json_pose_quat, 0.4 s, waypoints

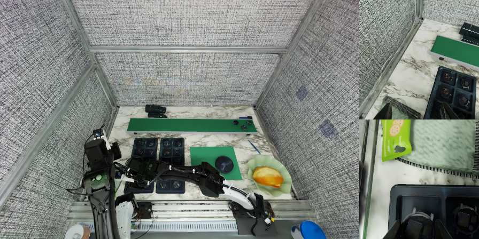R 125 316 49, -1 57 -82, 100 2 0, 36. L 220 393 267, 78 32 -54, 38 -93 0, 52. Camera -131 69 885, 64 -1 -77, -1 -100 1
{"right": {"position": [0.125, 0.316, 0.049], "rotation": [0.214, -0.667, -0.682, -0.210], "gripper": 0.036}, "left": {"position": [0.220, 0.393, 0.267], "rotation": [0.093, -0.862, -0.168, -0.469], "gripper": 0.052}}

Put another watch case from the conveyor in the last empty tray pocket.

{"right": {"position": [0.124, 0.315, 0.044], "rotation": [0.212, -0.674, -0.676, -0.209], "gripper": 0.026}, "left": {"rotation": [0.091, -0.863, -0.168, -0.468]}}
